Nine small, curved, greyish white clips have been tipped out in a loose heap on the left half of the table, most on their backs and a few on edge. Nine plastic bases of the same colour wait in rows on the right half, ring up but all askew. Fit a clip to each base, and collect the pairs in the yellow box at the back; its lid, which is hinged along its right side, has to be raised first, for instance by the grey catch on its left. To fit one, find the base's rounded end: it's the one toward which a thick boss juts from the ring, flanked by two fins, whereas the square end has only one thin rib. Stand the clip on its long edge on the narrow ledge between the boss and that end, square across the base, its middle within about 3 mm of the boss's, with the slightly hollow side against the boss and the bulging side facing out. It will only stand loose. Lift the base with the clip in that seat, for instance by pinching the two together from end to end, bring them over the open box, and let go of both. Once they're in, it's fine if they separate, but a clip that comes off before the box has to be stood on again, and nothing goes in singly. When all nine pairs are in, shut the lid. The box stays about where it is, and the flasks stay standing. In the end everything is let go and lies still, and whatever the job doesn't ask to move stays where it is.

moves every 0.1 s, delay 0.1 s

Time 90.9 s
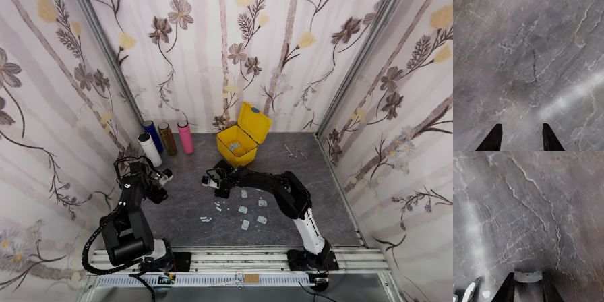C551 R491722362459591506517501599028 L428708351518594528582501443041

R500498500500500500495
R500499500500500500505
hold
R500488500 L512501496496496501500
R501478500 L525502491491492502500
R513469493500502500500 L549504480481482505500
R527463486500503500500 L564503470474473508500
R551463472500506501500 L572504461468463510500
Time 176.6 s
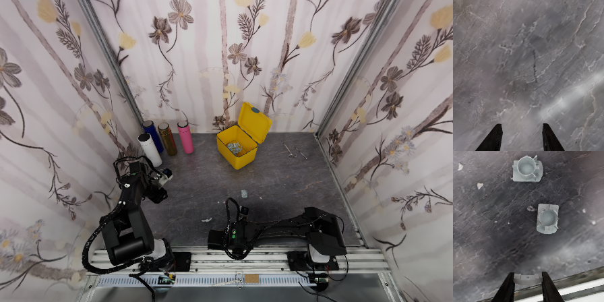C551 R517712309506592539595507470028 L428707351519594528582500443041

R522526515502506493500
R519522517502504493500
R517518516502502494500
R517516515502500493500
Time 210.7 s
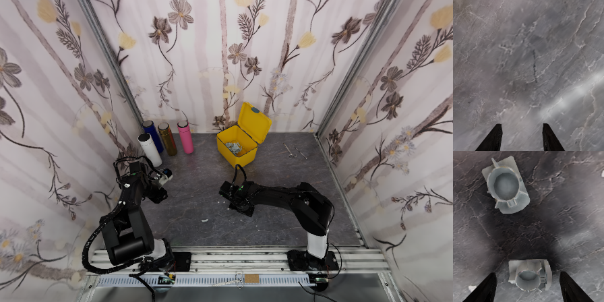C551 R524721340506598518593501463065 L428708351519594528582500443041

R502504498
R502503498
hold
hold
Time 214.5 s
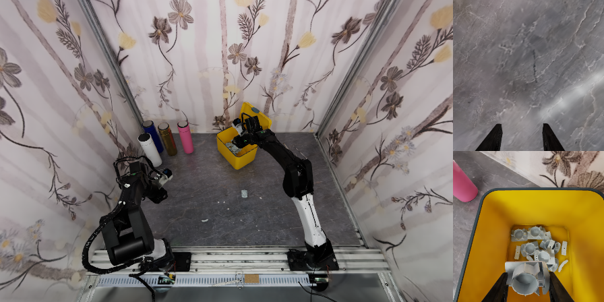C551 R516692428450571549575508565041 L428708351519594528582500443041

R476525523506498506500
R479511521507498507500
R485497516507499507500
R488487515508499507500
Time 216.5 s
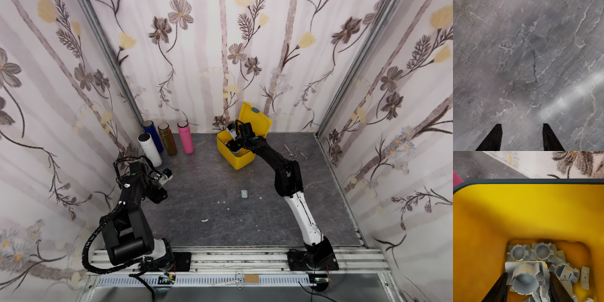C551 R508706435445567550573509568041 L428708351519594528582500443041

R502502498
R502501498
R501501498
R501501498499500499514
R501501499500500499513
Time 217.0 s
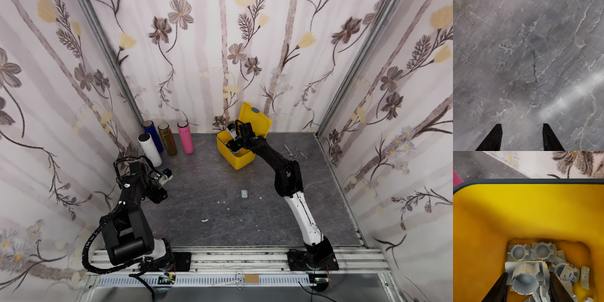C551 R508706435445567549573509568043 L428708351519594528582500443041

R501500500500501500509
hold
hold
R501497501
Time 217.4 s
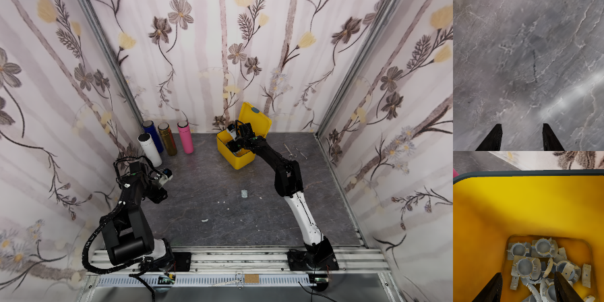C551 R508708434445568549573510568053 L428708351519594528582500443041

R505485499
R510473497
R515451492
R518430488504499502500
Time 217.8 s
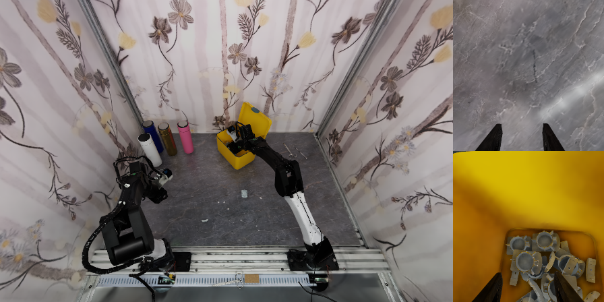C551 R509710433446570547573510568053 L428708351519594528582500443041

R523419484504500502500
R524420482504500502500
R511441463500502499500
R496463445496504496500
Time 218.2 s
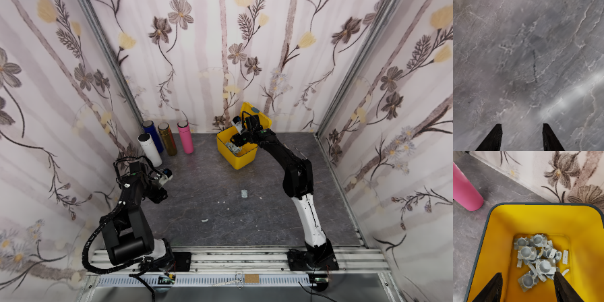C551 R515686429446567551574509566053 L428708351519594528582500443041

R482483427492508494500
R468490417492511493500
R465500414493513494500
R471507419494516494500
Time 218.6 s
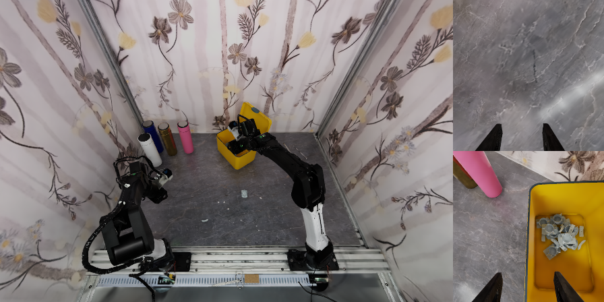C551 R511681410452573549577509563053 L428708351519594528582500443041

R479517426494519494500
R480522432494521495500
R482525433494521495500
R481526431494521495500
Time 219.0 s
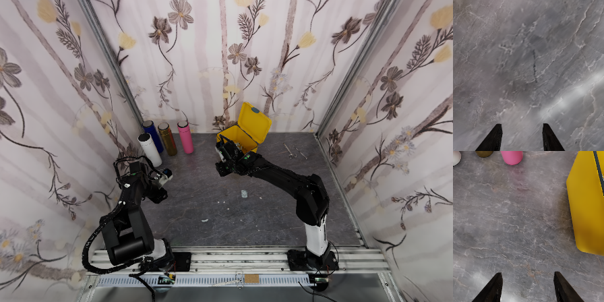C551 R497689377463581546584508554053 L428708351519594528582500443041

R481525428495521495500
R481525429495521495500
R483531429494521493500
R484539430493521491500
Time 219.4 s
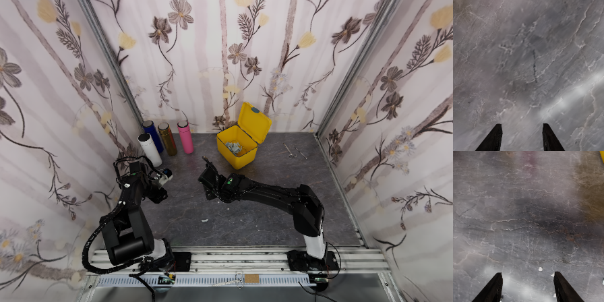C551 R486696351472585545590508542053 L428708351519594528582500443041

R486539439493520491500
R489534446495519492500
R497528465497516493500
R502526481499513494500
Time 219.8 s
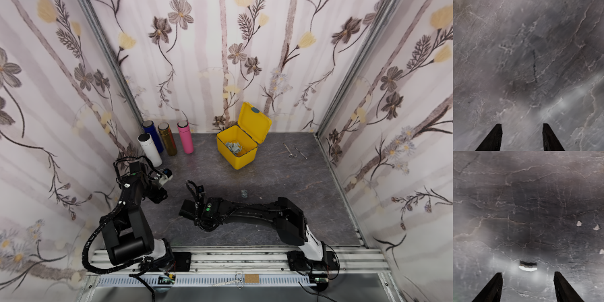C551 R477707328483590540595505530053 L428708351519594528582500443041

R507523495500509495500
R508521503502506495500
R506518504502504496500
R506519504502502496500
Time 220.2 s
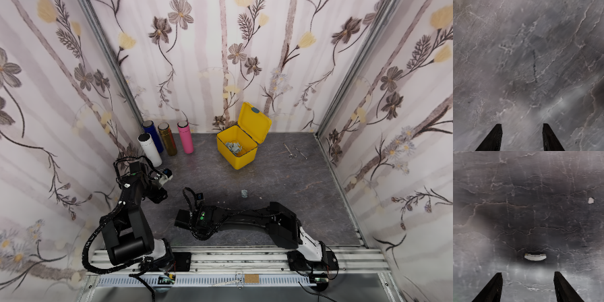C551 R477712324486591539597505522053 L428708351519594528582500443041

R507522504502502495500
R507523504502501495500
R506523504502501495500
R506523504502501495500
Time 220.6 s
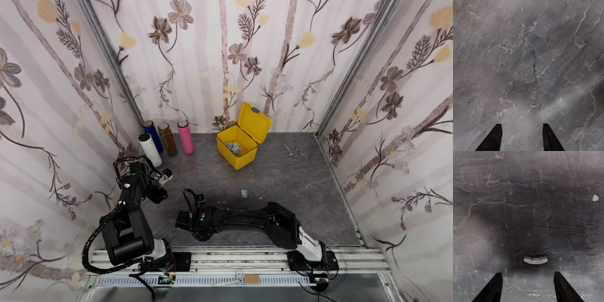C551 R477715324486591540598505522053 L428708351519594528582500443041

R506522504502501495500
R506522503502501495500
R507519503502501495500
R507515503502501495500
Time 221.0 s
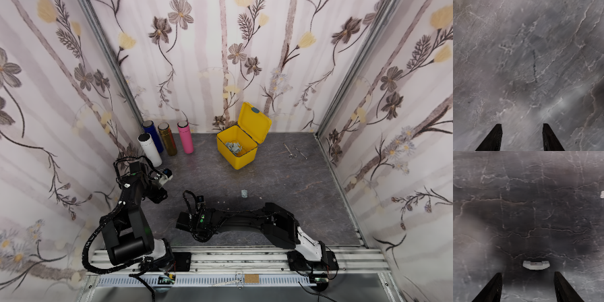C551 R477719324487591540598505521053 L428708351519594528582500443041

R507512504502501495500
R507511504502501495500
R507511503502501495500
R507511503502501495500
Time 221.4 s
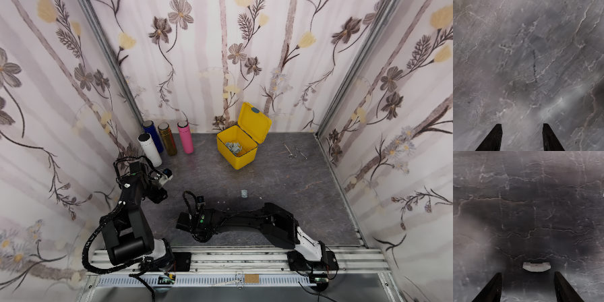C551 R477719324487591540598505521053 L428708351519594528582500443041

R507510503502501496500
R506506502502500497500
R504502501
hold
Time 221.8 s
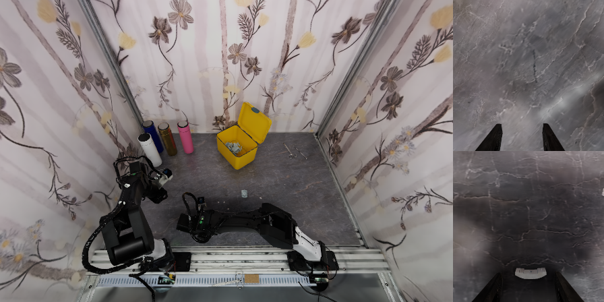C551 R478722325490591541598501521053 L428708351519594528582500443041

hold
hold
hold
R500499500499500500470
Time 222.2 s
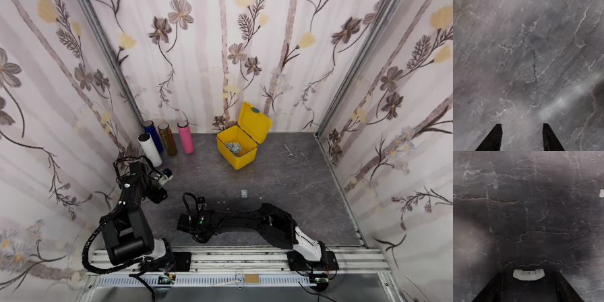C551 R479722325490590542598501521053 L428708351519594528582500443041

R500499500499500500470
R500499500499500500483
R500499499499500500495
R500499499499500500495
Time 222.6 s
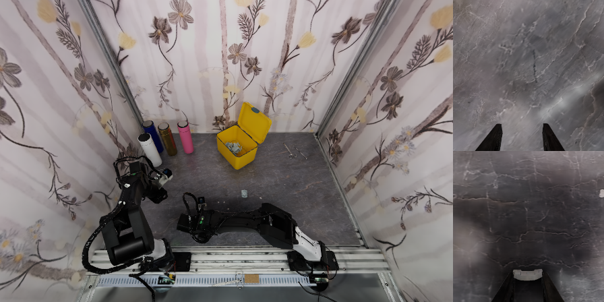C551 R479722325491590542598501520028 L428708351519594528582500443041

R500499499499500500495
R499499499499500500505
hold
R499489499
R500479499500500500500
R510470504
R520463509500502501500
R542459520500505502500
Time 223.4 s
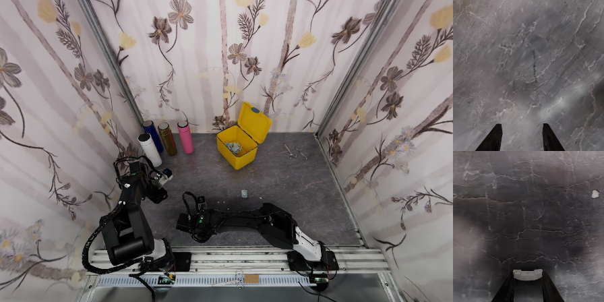C551 R480720325493591541598499520028 L428708351519594528582500443041

R561457529501508503500
R574467535501509503500
R574476536501509503500
R568493533501507504500
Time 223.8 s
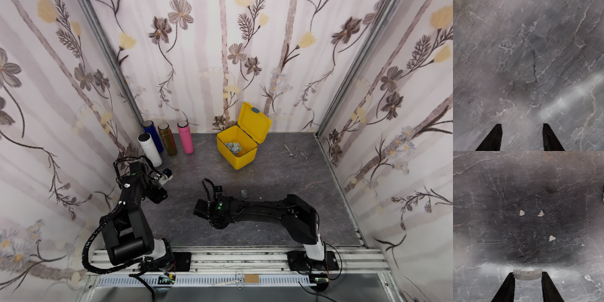C551 R501710334498591541599497510028 L428708351519594528582500443041

R562504531501506504500
R548509527502504505500
R535508525503502505500
R516506521503500507500
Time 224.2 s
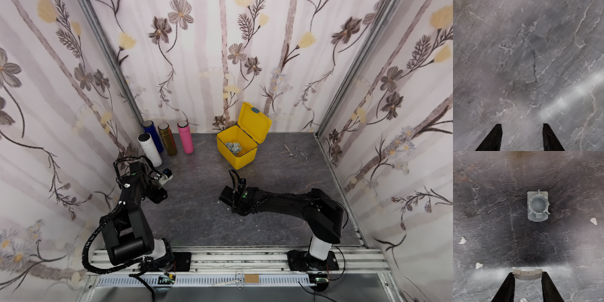C551 R525713343505592540600495499028 L428708351519594528582500443041

R505506518503498507500
R496507516503497506500
R493509516504497505500
R493508515503498504500
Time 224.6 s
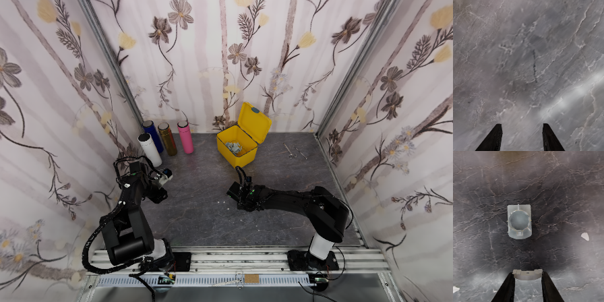C551 R529717348503591540600498498028 L428708351519594528582500443041

R496510514502498503500
R498509513
R498506513
R497506512
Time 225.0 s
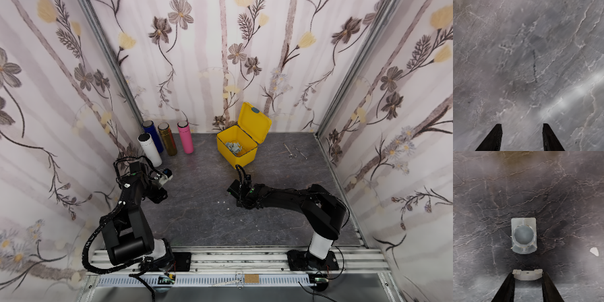C551 R529719352501591542600500498028 L428708351519594528582500443041

R497505512
R496503510
R495500508501498502500
R493498506502498503500
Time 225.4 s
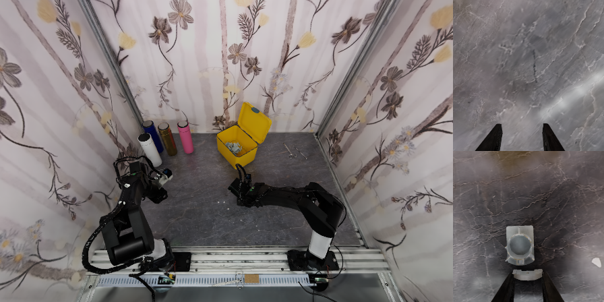C551 R530721354502591541600499498028 L428708351519594528582500443041

R493497505502499503500
R493497506502499503500
R494497505502499503500
R494497505502499502500
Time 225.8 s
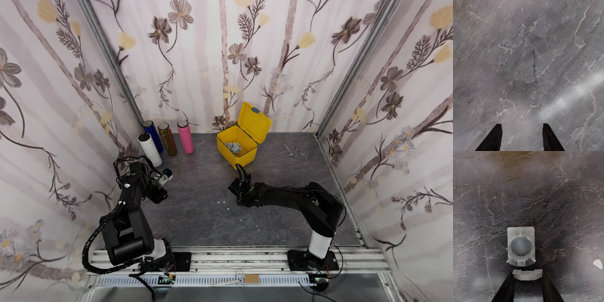C551 R529721354501591541600499499028 L428708351519594528582500443041

R496498504
R497498503
R499499502
hold
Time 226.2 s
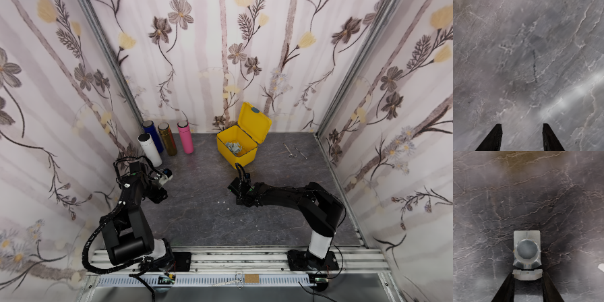C551 R528721355499591542600501500028 L428708351519594528582500443041

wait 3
R500501501
R500501502
R500502502
R501502502
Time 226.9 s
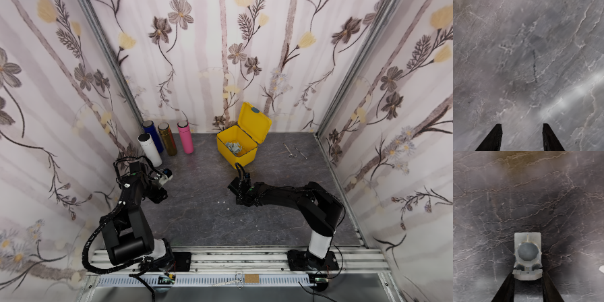C551 R528721356500591542600501500028 L428708351519594528582500443041

R500502502
R500501502
hold
hold
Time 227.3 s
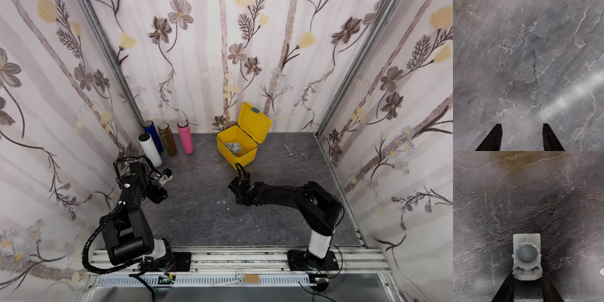C551 R528721356500591542600500500028 L428708351519594528582500443041

hold
hold
R500500501500500501538
R500500501500500501538
R500500500500500500523
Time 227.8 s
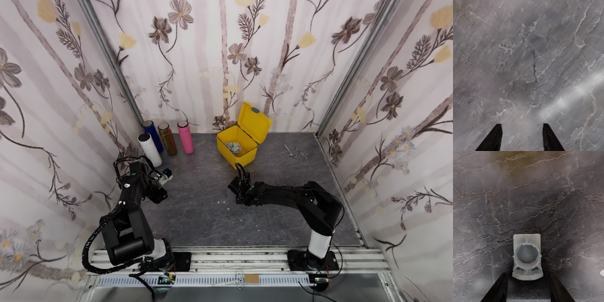C551 R528721357500591542600501500053 L428708351519594528582500443041

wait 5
R501492499
R501483499
R501479500499492499500
R500478501498484499500
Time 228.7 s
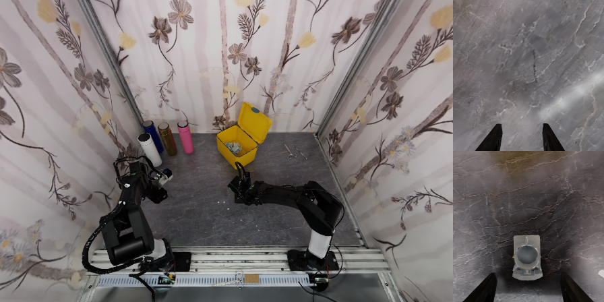C551 R528720357500591542600500500065 L428708351519594528582500443041

R501482502496465496500
R500486505495449495500
R499490506493435493500
R497493504493426492500
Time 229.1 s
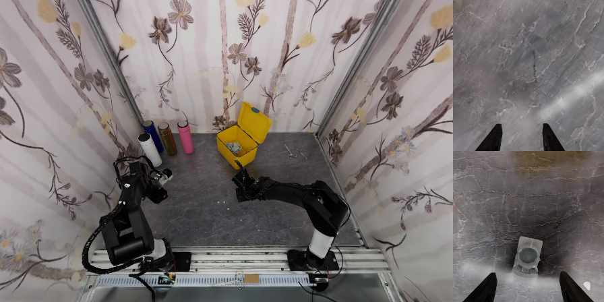C551 R529717359492593535595497530065 L428708351519594528582500443041

R493493502492422493500
R492495500492420493500
R495502495491427492500
R500506488490435492500
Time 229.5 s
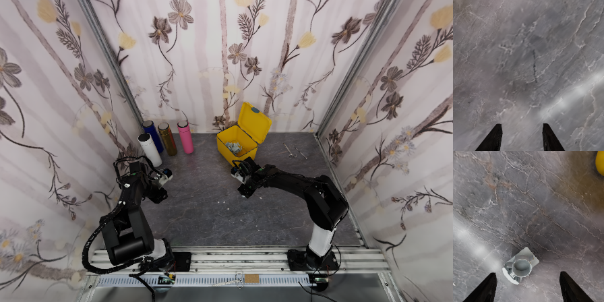C551 R528714365480596520554494584065 L428708351519594528582500443041

R502506485491450494500
R503504484492463496500
R504502485493477498500
R504501488494487499500
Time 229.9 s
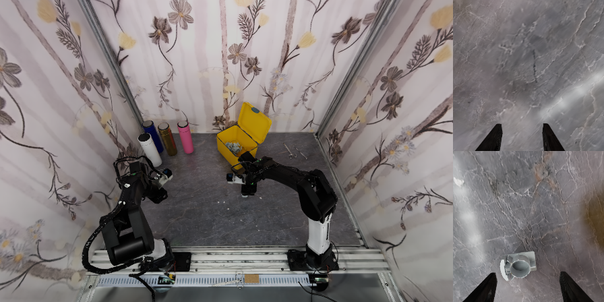C551 R527715365481598506513496599065 L428708351519594528582500443041

R503501490495493500500
R502502492495496500500
R501502493496498501500
R501502493496499501500
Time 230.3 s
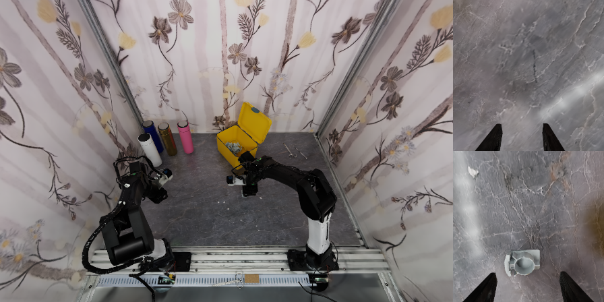C551 R527715364481598503501497600065 L428708351519594528582500443041

R501501494496500501500
R502501495497500500500
R501501497
hold
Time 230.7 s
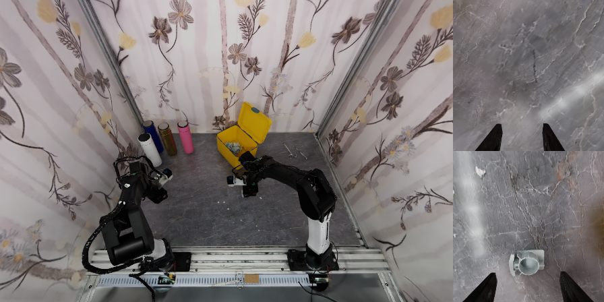C551 R528715362480598500501500600065 L428708351519594528582500443041

hold
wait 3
R499504501
R499509501
R499513501
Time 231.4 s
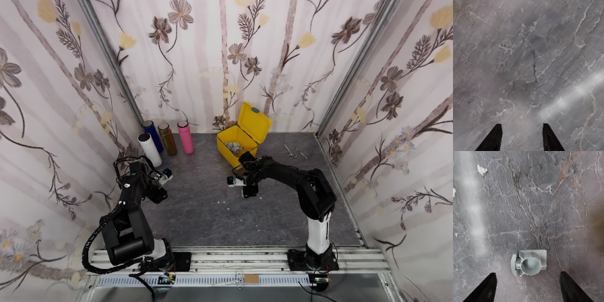C551 R528716362481598499501501600065 L428708351519594528582500443041

R499516500
R499517499
R500517498
R500513498
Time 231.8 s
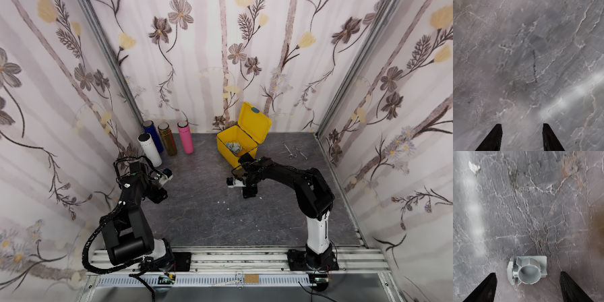C551 R528719362481598499501502600065 L428708351519594528582500443041

R500509498
R500506498
R500505497
R501505496
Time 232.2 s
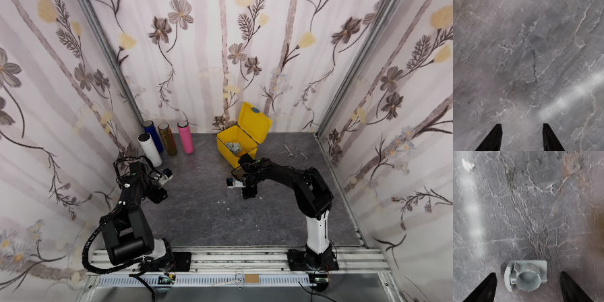C551 R527721363481598499501501600065 L428708351519594528582500443041

R501506496
R501504497
hold
hold
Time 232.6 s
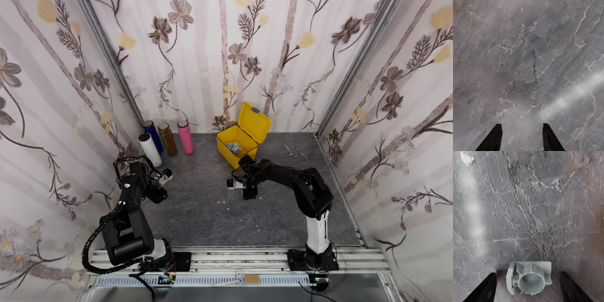C551 R528722362481598499501502600065 L428708351519594528582500443041

hold
hold
hold
R500500500501500499470
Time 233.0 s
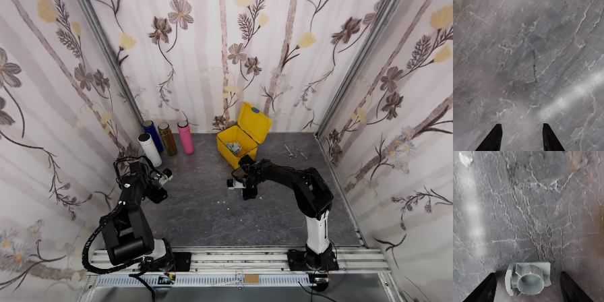C551 R528722362481598499501501600065 L428708351519594528582500443041

R500499500501500499470
R500499500501500499483
R500499500500500500495
R500499500500500500495
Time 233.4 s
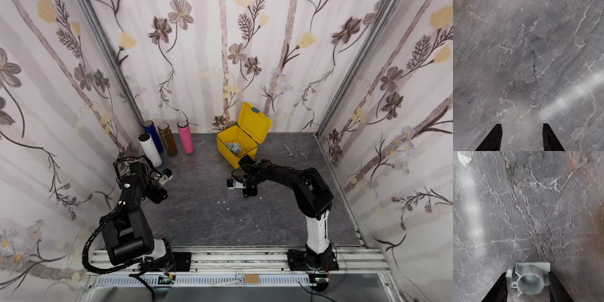C551 R528722362481598499501501600041 L428708351519594528582500443041

R500499500500500500495
R500499500500500500505
hold
R501489499
R501479499
R503465509501505503500
R505452519503511506500
R508438542508523513500
R514431559510534519500
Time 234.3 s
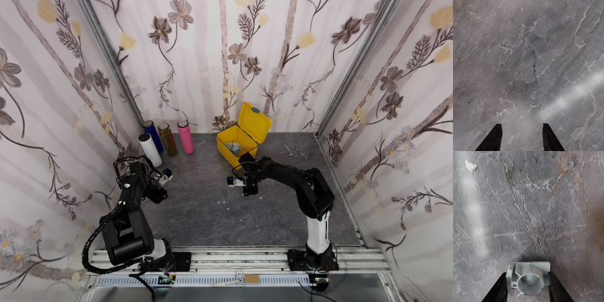C551 R529716364480598500506501600041 L428708351519594528582500443041

R517429569511541522500
R515429573512543525500
R511428575514544526500
R510426576515545527500
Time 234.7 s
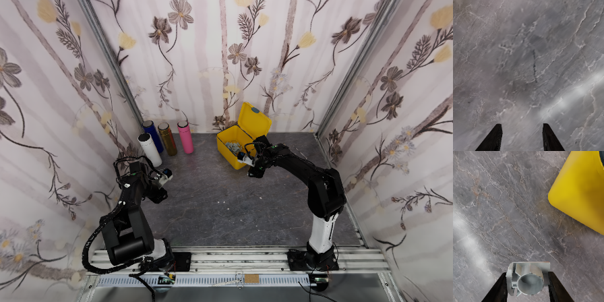C551 R536700383469593520545496589041 L428708351519594528582500443041

R489435580515539523500
R470447584516533520500
R456467586514528515500
R451489579510524511500
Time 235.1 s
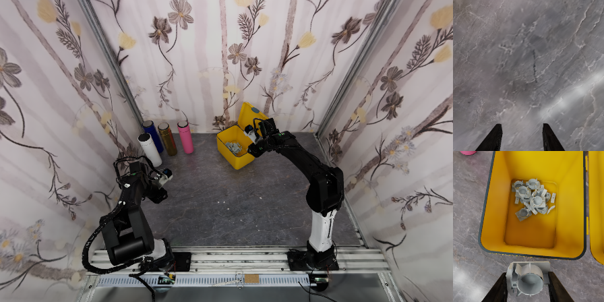C551 R533681407463581546576497565041 L428708351519594528582500443041

R462512563506519507500
R475524549505515505500
R489536536503510503500
R491540534504507502500
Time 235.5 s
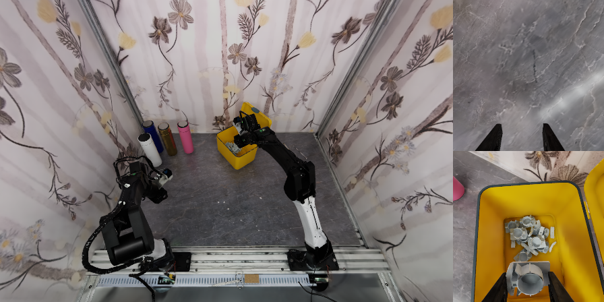C551 R519688424466577554585500553041 L428708351519594528582500443041

R490538534506504503500
R489535535507503503500
R490522531508502504500
R491510528509502504500
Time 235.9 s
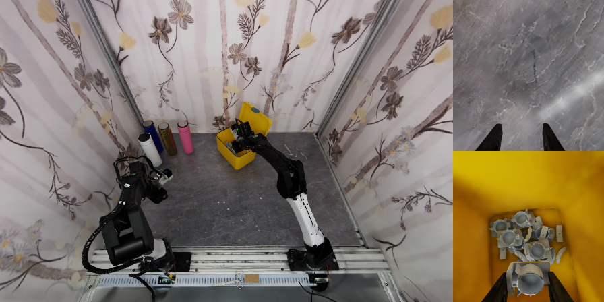C551 R517706429470579553587500550041 L428708351519594528582500443041

R494497522509501504500
R495487520509501504500
R497485518508501504500
R497486516508501503500
